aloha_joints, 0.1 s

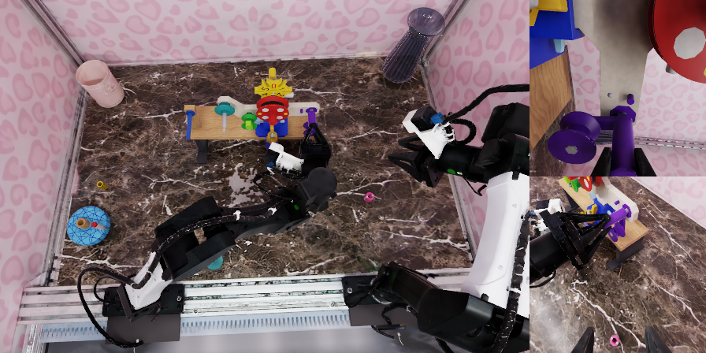R joints -26 73 79 -78 -47 -68, 270 -294 279, 49 58 -65, 77 -64 0, 41. L joints -64 128 83 46 -62 -91, 370 -134 195, 100 -6 -2, 3 3 100, 18. Camera 5 -2 879, 34 -1 -94, -4 -100 0
[-1.123, 2.227, 1.444, 0.808, -1.078, -1.581, 0.19, -0.448, 1.266, 1.374, -1.360, -0.828, -1.183, 0.45]

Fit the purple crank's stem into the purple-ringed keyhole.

[-1.115, 2.264, 1.477, 0.845, -1.097, -1.508, 0.03, -0.448, 1.266, 1.374, -1.360, -0.828, -1.183, 0.44]
